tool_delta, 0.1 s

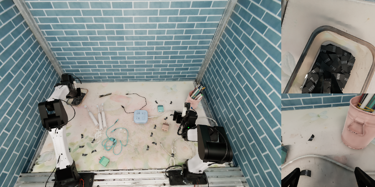R 287 819 518, 7 47 88, 100 1 -9, 92. L -490 834 683, -11 89 45, 97 1 23, 13. Camera 881, 0 76 65, 100 0 0

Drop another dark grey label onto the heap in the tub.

R500500500 L508501491501502500487
